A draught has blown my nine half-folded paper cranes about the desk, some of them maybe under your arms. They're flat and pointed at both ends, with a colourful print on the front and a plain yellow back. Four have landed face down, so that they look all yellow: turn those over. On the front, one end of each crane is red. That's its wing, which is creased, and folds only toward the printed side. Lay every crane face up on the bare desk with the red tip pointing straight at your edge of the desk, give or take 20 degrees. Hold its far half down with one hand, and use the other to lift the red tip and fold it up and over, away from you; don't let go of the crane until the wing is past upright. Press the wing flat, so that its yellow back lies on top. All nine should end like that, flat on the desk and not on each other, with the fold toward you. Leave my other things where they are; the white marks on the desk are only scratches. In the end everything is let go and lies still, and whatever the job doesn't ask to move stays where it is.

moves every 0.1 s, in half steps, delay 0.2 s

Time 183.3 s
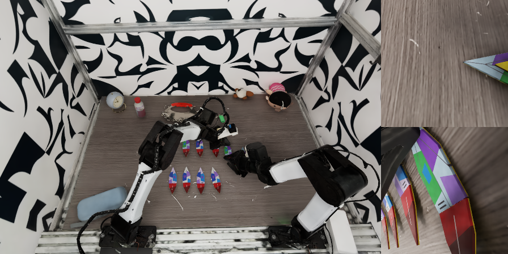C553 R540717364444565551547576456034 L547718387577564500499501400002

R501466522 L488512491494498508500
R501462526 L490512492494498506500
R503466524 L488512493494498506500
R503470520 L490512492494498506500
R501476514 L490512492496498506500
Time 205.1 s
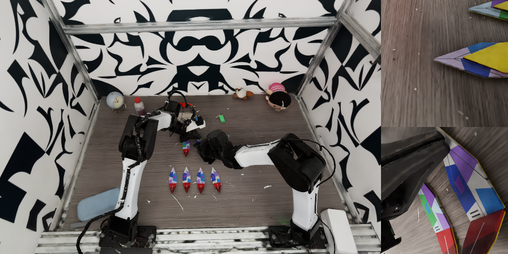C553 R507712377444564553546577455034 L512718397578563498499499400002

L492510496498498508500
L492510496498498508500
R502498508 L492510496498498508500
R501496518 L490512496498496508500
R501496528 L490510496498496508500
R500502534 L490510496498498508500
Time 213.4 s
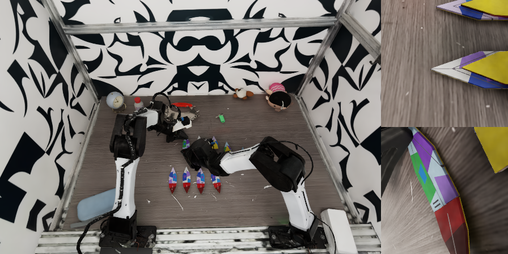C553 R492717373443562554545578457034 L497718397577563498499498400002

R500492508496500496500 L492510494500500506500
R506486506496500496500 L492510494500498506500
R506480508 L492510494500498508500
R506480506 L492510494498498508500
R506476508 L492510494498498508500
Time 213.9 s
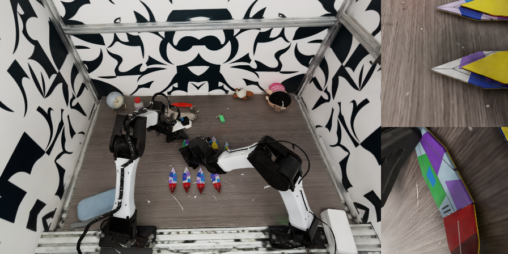C553 R490717374444563554546577456034 L497718396578562499499500400002

R506472510 L492510494498498508500
R505466514 L492510494498498508500
R507462518 L492510496498498508500
R507462518 L492510496498498508500
R505464514 L492510496498498508500
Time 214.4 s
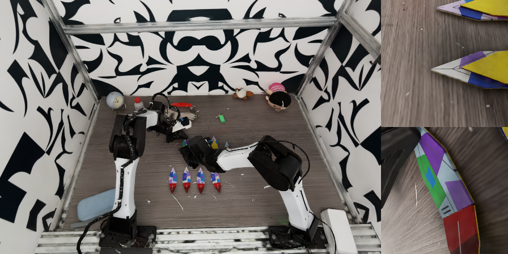C553 R490717374445565553547576455034 L497718396578562499499500400002

R504466508 L492510496498498508500
R502466506 L492510496498498508500
R502468506 L492510496498498508500
R502468506 L492510496498498508500
R502468506 L492510496498498508500
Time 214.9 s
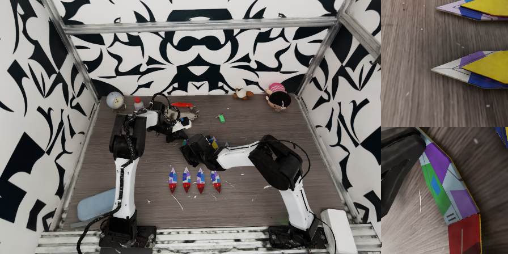C553 R490716375446565553547576454034 L497718396578562499499500400002

R500472506 L492510496498498508500
R500480504 L492510496498498508500
R498494500 L492510496498498508500
R500506498 L492510496496498508500
R502506498 L492510496498498508500
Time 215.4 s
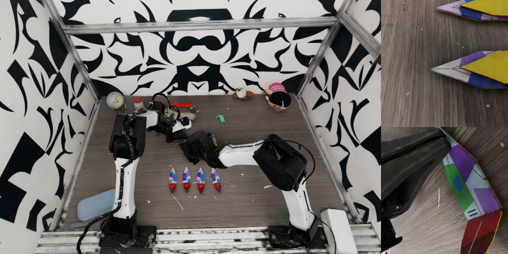C553 R491712376444564553546577456034 L497718396578562499499500400002

R502506498 L492508496498498508500
R502506498 L492508496498498508500
R502506498 L492510496498498508500
R502506498 L492510496498498508500
R502506498 L492510496498498508500
R502506498 L494508496496498508500
R502506498 L494508496496498506500
R502506498 L494508496496498506500
R502506498 L494508496496498506500
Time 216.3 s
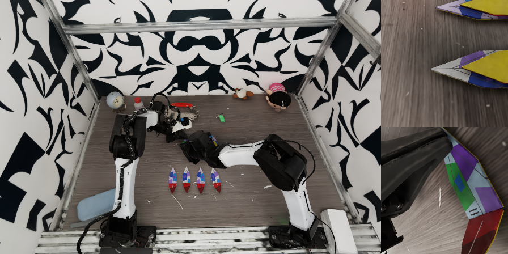C553 R491712376444564553546577456034 L497718396578563500499501400002

R502506498 L494508496496498506500
R502506498 L494508496496498506500
R502506498 L494508496496498506500
R502506498 L494508496496498506500
R502506498 L494508496496498506500
R502502508 L494508496496498506500
R503498516 L494508496496498506500
R503498528 L494508496496498506500
R500498538 L494508496496498506500
R496502546 L494508496496498506500
R496514546 L494508496496498506500
R500534538 L494508496496500506500
R503546532 L494508496496498506500
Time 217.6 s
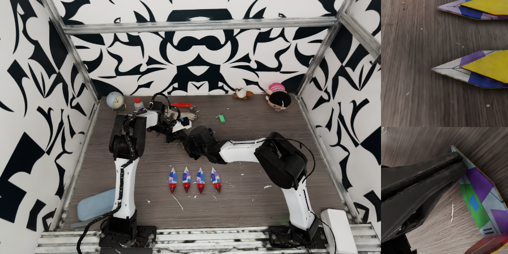C553 R491710383444563554545578456034 L497718396578563500499501400002

R505560518 L494508496496498506500
R508568508 L494508496496498506500
R506568498 L494508496496498506500
R510576490 L494508496496498506500
R515582487 L494508496496498506500
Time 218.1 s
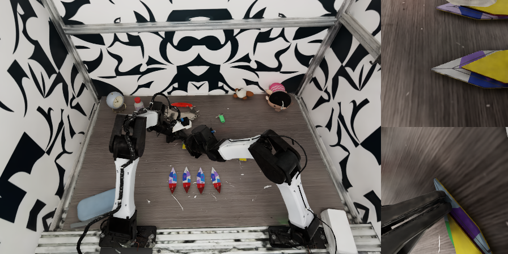C553 R493716386444562554544578457034 L497718396578563500499501400002

R519588483492500492500 L494508496496498506500
R523594479489500487500 L504480502496498506500
R525598475485500485500 L512452507496498506500
R525592477483500483500 L508422508496500506500
R523586477481500481500 L501396512
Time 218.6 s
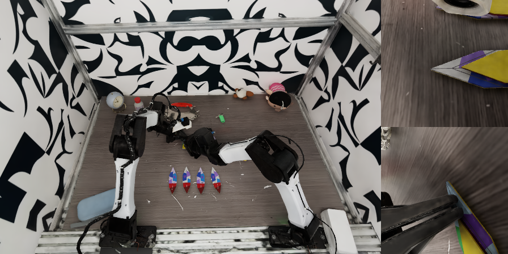C553 R492716388440555558539584462034 L497718396576565499499500400002

R523586477481500479500 L503390514502500494500
R517558483481500479500 L510404510506500490500
R510528490481500479500 L514426509509502488500
R506510494481500481500 L514442509509502488500
R510482490485500483500 L513448513509502488500
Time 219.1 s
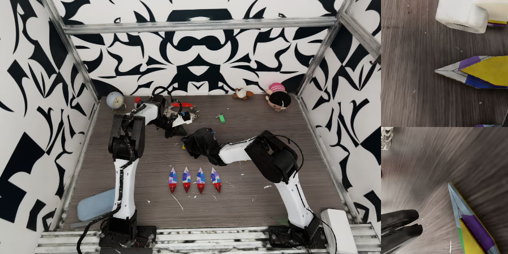C553 R491716388440556557540583461034 L495711396572569497500495400002

R513452487489500487500 L515448515509502488500
R513440487490500490500 L515446515511502486500
R519428475496498496500 L515450515511502486500
R526426461 L514458511509502488500
R541448440502494500500 L518462491504500490500
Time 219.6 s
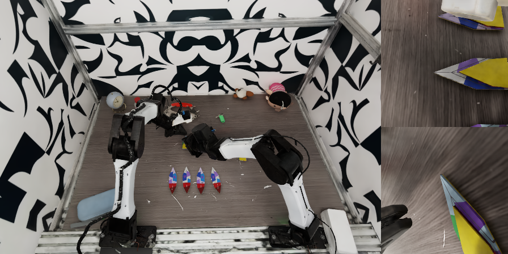C553 R493712386445565553547576455034 L495709397572569497500496400002

R549474426500492500500 L519472471502500492500
R547492428500492500500 L520480455
R539492432502492502500 L525496437496496498500
R533480435506490506500 L531508425
R527470437508490508500 L532516421496494500500
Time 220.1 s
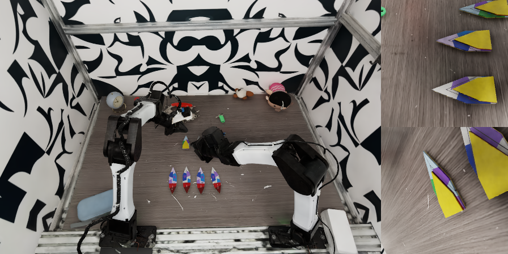C553 R506708372446568550550573453034 L497700393575566500501500400002

R525468435510490508500 L531516427500492500500
R525472433510488508500 L529516435502490500500
R527478433508488508500 L525516439502490502500
R529480433506490508500 L525518441504490504500
R529480433506490506500 L523520441504488506500
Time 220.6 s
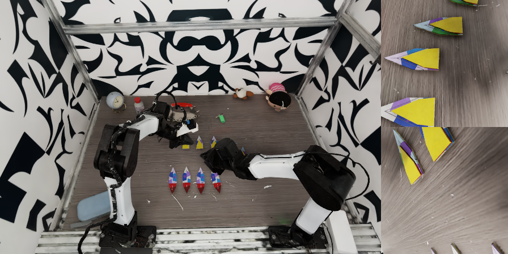C553 R515707359444567548551574456034 L504699376577564499501497400002

R529480433506490506500 L523524441504488506500
R531484433506490506500 L520524447502488506500
R535488432506490504500 L518524453504488506500
R533492431504490504500 L516522459504486506500
R535496432502490502500 L512536467504486506500
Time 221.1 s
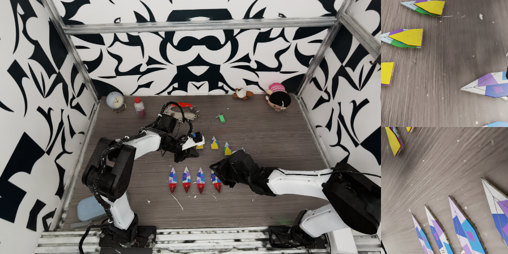C553 R524705345441566547551575459034 L509699360577564500503497400002

R535504434500490500500 L509546478504488506500
R535512440498492498500 L504552490502488506500
R526526451496494496500 L508550500504490506500
R520534463496496496500 L512544509504490504500
R515538473496498496500 L511542513504492506500
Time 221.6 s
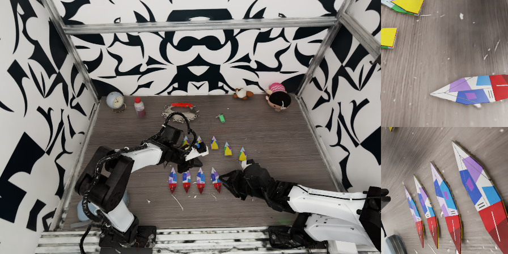C553 R532703332436562545551579465034 L512703351577564502506497400002

R511528480 L508546510502492506500
R500508492 L504548508500492508500
R494500502504500506500 L502546506500492508500
R492502506504500506500 L502546504500494508500
R492508506504502504500 L502548504500494508500
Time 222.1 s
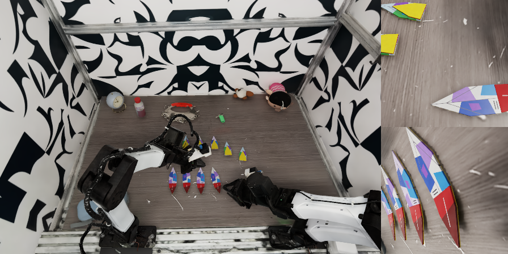C553 R536710328438566542555575463034 L515703352577563504506499400002

R492514502 L502550504498494508500
R492512504 L500548504498494510500
R492502506 L498546504500494510500
R492496506504502506500 L496542504500494508500
R492494506504500504500 L496538506500494508500
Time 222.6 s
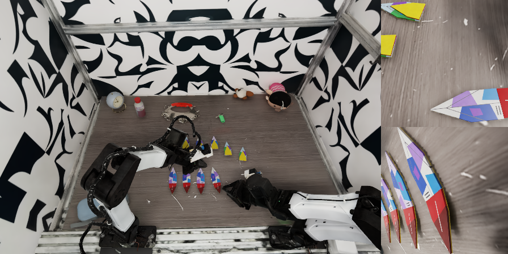C553 R536713328438566542555575463034 L517705352577563504506499400002

R494496504 L494540506500494508500
R496498504 L494540504500494508500
R496498504 L494540504500494508500
R496498502 L492534502500494508500
L496520502500496504500
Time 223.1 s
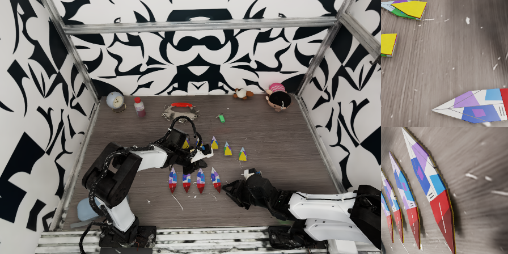C553 R535713328437565543554576464034 L517707353576564505507499400002

L498506504
hold
hold
hold
hold
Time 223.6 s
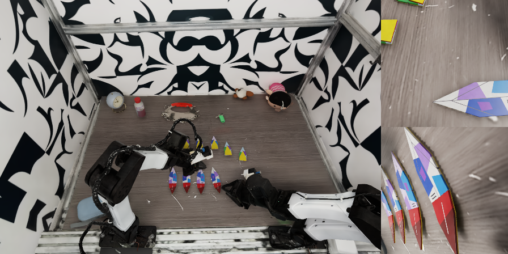C553 R535712328436564543553577464034 L516710353575566507509500400002

R498506502500504500500 L524504503
R496510504 L548508510498502502500
R496514504 L559512515
R496512506 L561504525
R494508506 L541508528506498494500
R494508504 L525518523506496494500
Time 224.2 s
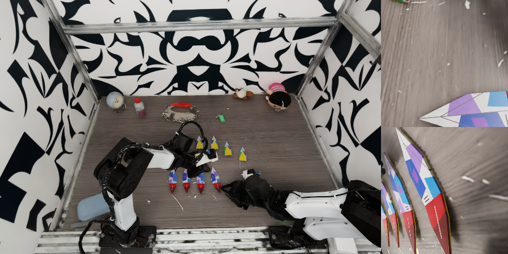C553 R534715328438565543554576464034 L523714352573568503507496400002

R496504502 L515510521506498496500
R498502500 L511498517506498496500
R500502500 L509490512506500496500
R502504498 L508490510506500496500
R504506498 L508492508
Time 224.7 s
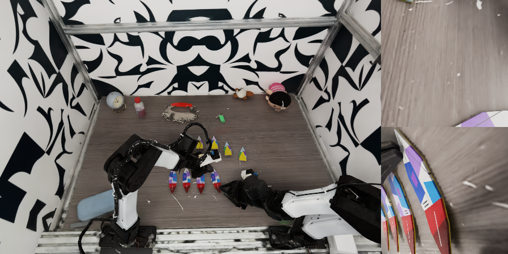C553 R533716329437564544553577464034 L525718354574567504508497400002

R504504498 L506494508
R500506498 L506502506
R494506498 L504512504
R488508497 L502514502
R484504499 L498514500
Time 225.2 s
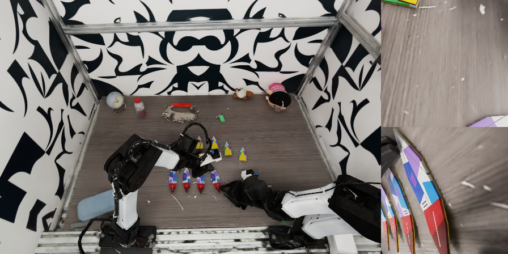C553 R533716329437564544553577464034 L525718355575566505508498400002

R480500505 L494514496
R478500505 L494514494
R478500507 L492514494
R478500509 L492514494
R477500513 L492514494
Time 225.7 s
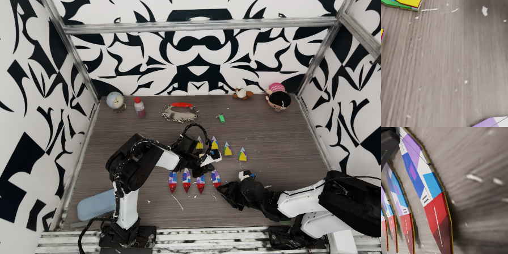C553 R529717329436563544552577464034 L526718355576565506508500400002

R475500513 L492514494
R481492515 L492514494
R489484516 L492514494
R493480516 L492512494496500504500
R495480512 L492512492496500504500
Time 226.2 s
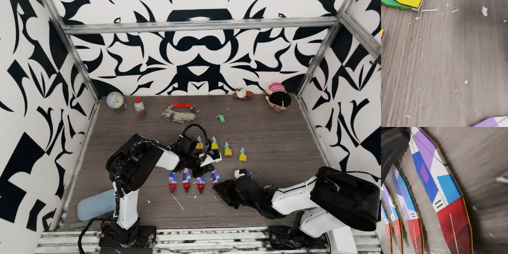C553 R526717330437564544552577464034 L526718355576565507508501400002

R495480514 L492512492496500504500
R497480514 L492512492496500504500
R495478516 L492512492494500504500
R495474516 L494512492494500504500
R493478512 L494512492494500504500
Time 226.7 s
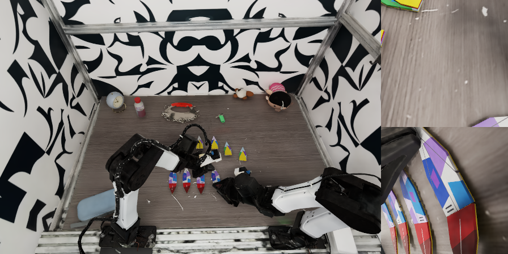C553 R526715332438564545552577463034 L526718355576564507508501400002

R496484508 L494512492494500504500
R496488504 L494512492494500504500
R496490504 L494512492494500504500
R494488504 L494512492496500504500
R494488506 L494512492496500504500
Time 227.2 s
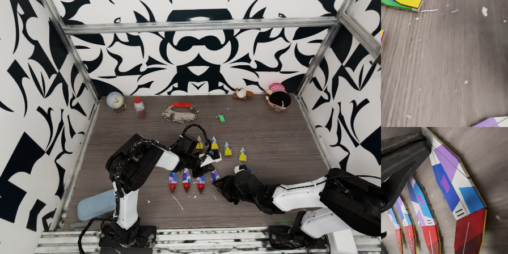C553 R526714333438564545552577463034 L526718355576564507508501400002

R496488504 L492512492494500504500
R496492504 L492512492494500504500
R498496500 L494512492494500504500
L494512490494500504500
L494512492494500504500
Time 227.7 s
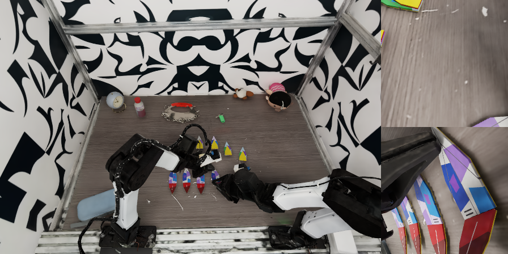C553 R525712334437564544553577464034 L526718355576564507508501400002

L494512492494500504500
R500496510 L494512492494500504500
R499492518 L494512492496500504500
R497492530 L494512492496500504500
R495498532 L494512492494500504500
R494510534 L492512492494500504500
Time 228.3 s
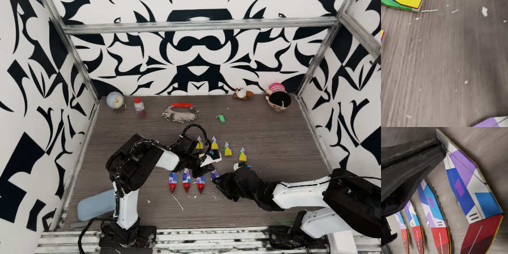C553 R525710336437564544552577464034 L526718355576564507508501400002

R497524532 L492512492494500504500
R499532528 L494512492496500504500
R497532528 L494512490494500506500
R497532518 L494512492494500506500
R500534510504498504500 L492512492494500504500
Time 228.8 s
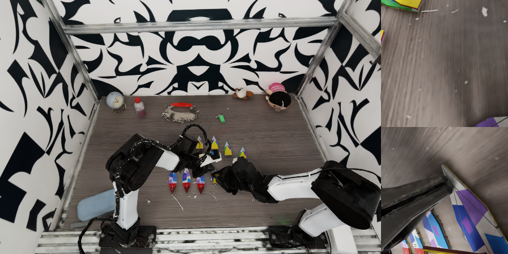C553 R526714343439566543554575462034 L526718355576564507508501400002

R502532502504498506500 L492512492494500504500
R510542492 L492512492494500506500
R517546485 L494512492494500504500
R521550481494502494500 L494512492494500504500
R523554477490502490500 L500488502494500504500
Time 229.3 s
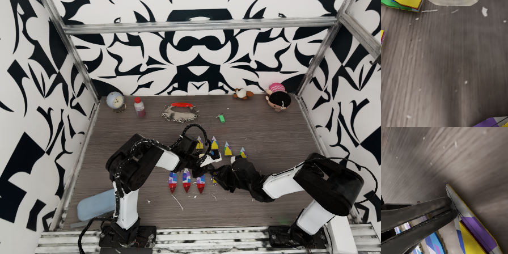C553 R523716346434559546549581467034 L526718355576564507508501400002

R527556477491502488500 L506466510494500506500
R527552475489502485500 L501436512496500506500
R525548475487502485500 L499408512
R527548475487502483500 L499402514
R521526481487502483500 L485400517510504492500
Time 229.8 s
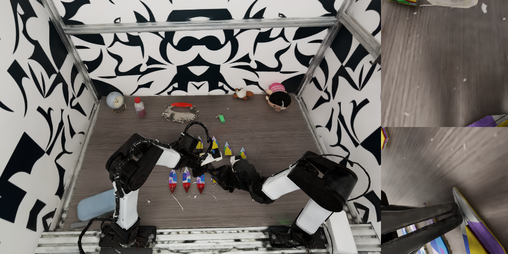C553 R523716346432557547547582468034 L525718354572569502509494401002

R515504487487502483500 L463414516512506491500
R519480485487502485500 L438434509510508490500
R519454487490502490500 L428442501511512488500
R517454485492502492500 L438452489511516488500
R505470468492506490500 L439458483511520488500
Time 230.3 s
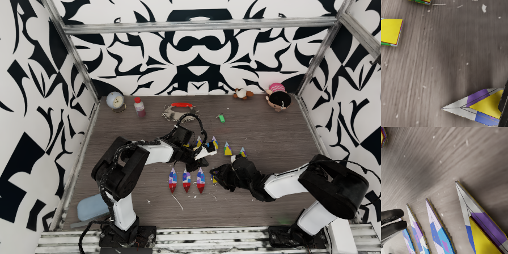C553 R524710346434560545549580466034 L515709356571570504510495401002

R496488452490512490500 L437456483511520488500
R492500448488514489500 L441456485511520486500
R485504443492522494500 L457462486511518486500
R480508447494528496500 L475470485511518486500
R477512445496530496500 L485474485511516486500
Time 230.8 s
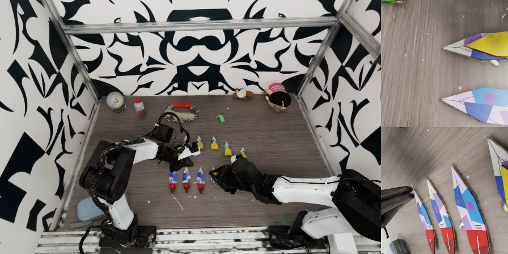C553 R521703339436562545551578465034 L502709355571570500507494400002

R488510465498530498500 L492472492511512486500
R497518486500530498500 L506474498511510488500
R502532494500528498500 L518478501511508488500
R502538492500522496500 L524480503511506488500
R498530492502518500500 L524482505509506488500
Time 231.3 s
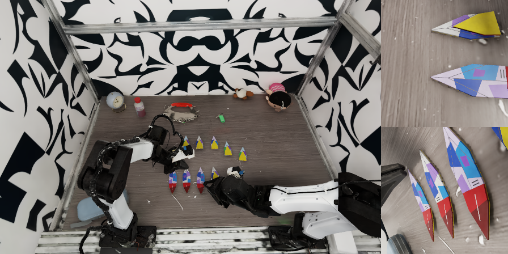C553 R516705327442564550549577459034 L497710353572570498502494400002

R498518498502516504500 L524482505509504488500
R500516502502514504500 L524480509507504488500
R502518504502512502500 L524480509507502488500
R504524504502508502500 L524480509507502488500
R504526502502506502500 L524480509507502488500
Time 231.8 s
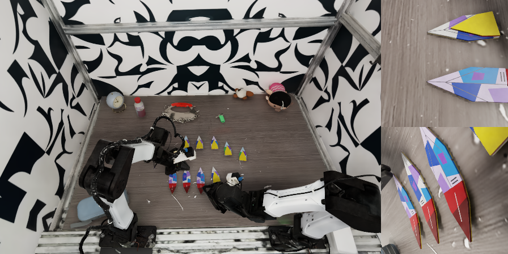C553 R515709326445565552547576455034 L499712352572569497500496400002

R506526500502506502500 L522480507506502490500
R510522500502506500500 L520480507506502490500
R512520499502506498500 L518478507506502490500
R512516499502506498500 L514476509506502490500
R512518499502506498500 L512476509506502490500
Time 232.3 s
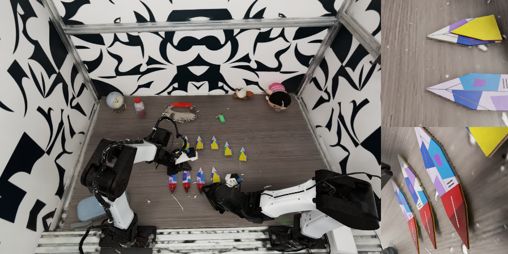C553 R514710326444564553546577456034 L501713352573569497500496400002

R512518499502506498500 L512476509506502490500
R514518499500506498500 L512476509506502492500
R512516499 L512476507504502492500
R508508500 L510478504504502492500
L510480506504502494500
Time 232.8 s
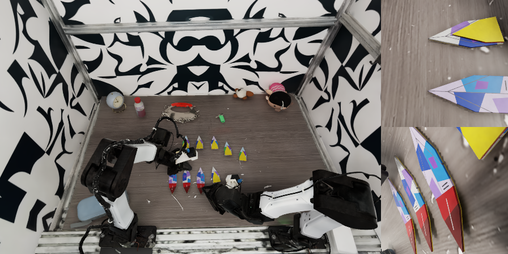C553 R516712326446564554546577455034 L501712353573568498500497400002

L508482506504502496500
L506484506
L504486508
L502492506
hold
